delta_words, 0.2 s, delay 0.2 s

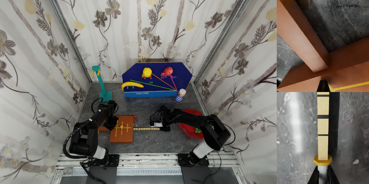R 192 881 334, -21 98 -4, -1 4 100, 13. L -181 848 330, 5 99 -10, 50 6 87, 0. Camera 912, 1 78 63, 100 -1 0

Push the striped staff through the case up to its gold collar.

R left 19 up 1 away 4 tipaway 1 tipleft 1 close 13 L right 1 down 28 tipnear 1 open 1
